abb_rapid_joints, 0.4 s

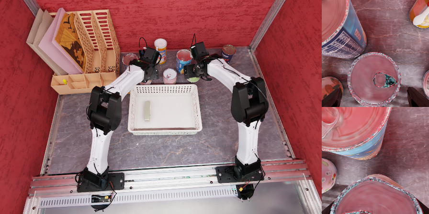R joints 17 124 101 -38 6 8, 511 -161 76, 48 4 -88, 11 -99 2, 74. L joints -27 130 110 -41 -19 -29, 512 99 78, 54 9 -84, 13 -99 -2, 85. Camera -81 43 853, 46 -2 -89, -6 -100 -1
T_ROB_R: MoveAbsJ [17.0,124.5,101.1,-38.0,5.6,8.2], vmax, fine, tool0;
T_ROB_R: g_MoveTo 74.3;
T_ROB_L: MoveAbsJ [-27.4,130.4,110.0,-41.5,-18.6,-28.9], vmax, fine, tool0;
T_ROB_L: g_MoveTo 85.1;

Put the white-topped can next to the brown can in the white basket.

T_ROB_R: MoveAbsJ [19.2,118.2,104.4,-44.2,5.7,7.9], vmax, fine, tool0;
T_ROB_R: g_MoveTo 40.1;
T_ROB_L: MoveAbsJ [-26.7,131.7,109.8,-38.8,-18.2,-28.4], vmax, fine, tool0;
T_ROB_L: g_MoveTo 86.1;
